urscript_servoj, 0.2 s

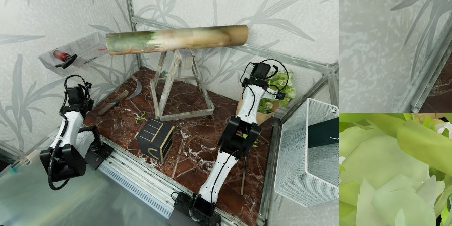R joints 1 132 135 -46 19 85, 607 -350 237, 69 -31 -65, -70 -8 -71, 5. L joints 45 28 20 -25 -15 31, 144 497 150, 42 74 -53, 50 -68 -54, 22. Camera -117 -236 782, 54 32 -78, 51 -86 0
servoj([0.0154, 2.3022, 2.3576, -0.8015, 0.3276, 1.4853]) # right
rq_move(241) # right
servoj([0.7883, 0.4915, 0.3578, -0.4369, -0.2582, 0.5371]) # left
rq_move(195) # left

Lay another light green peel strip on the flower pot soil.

servoj([0.0112, 2.3761, 2.4241, -0.8654, 0.3487, 1.4953]) # right
rq_move(253) # right
